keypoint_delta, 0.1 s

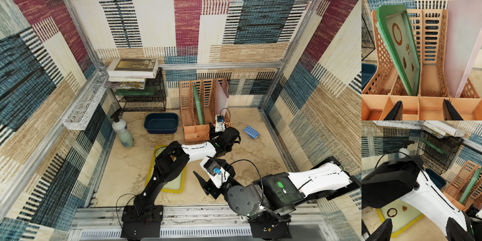R 63 493 229, -61 26 75, 70 -26 66, 64. L 177 682 575, -13 17 98, 99 0 13, 45. Camera 882, -2 75 67, 100 3 0

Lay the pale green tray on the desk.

R498473506509489524540521509 L502494505487488502496494498
